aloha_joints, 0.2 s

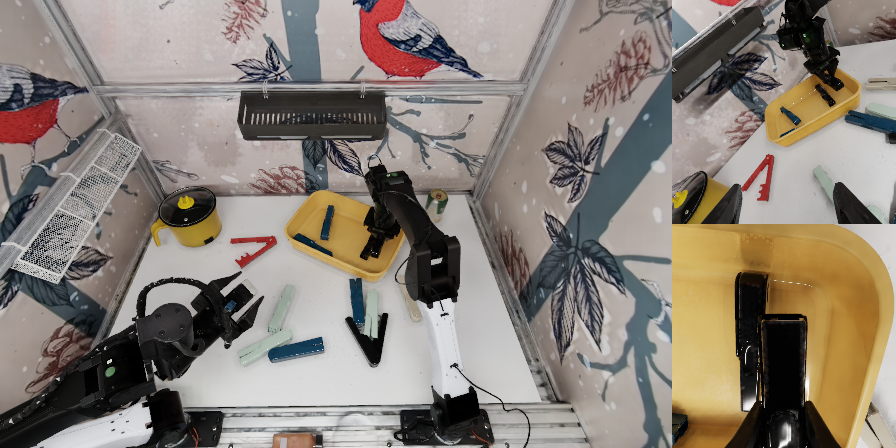R joints 14 139 135 -80 6 38, 484 -199 89, 14 -6 -99, -41 -91 0, 26. L joints -61 35 40 -20 -28 25, 197 119 288, 83 -50 -24, -54 -66 -52, 60. Camera -128 -54 869, 65 -1 -76, -1 -100 0
[-1.059, 0.608, 0.691, -0.349, -0.494, 0.430, 0.65, 0.246, 2.421, 2.355, -1.389, 0.102, 0.657, 0.28]

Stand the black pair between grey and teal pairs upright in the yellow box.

[-1.059, 0.608, 0.691, -0.349, -0.494, 0.430, 0.65, 0.238, 2.434, 2.336, -1.373, 0.116, 0.666, 0.07]
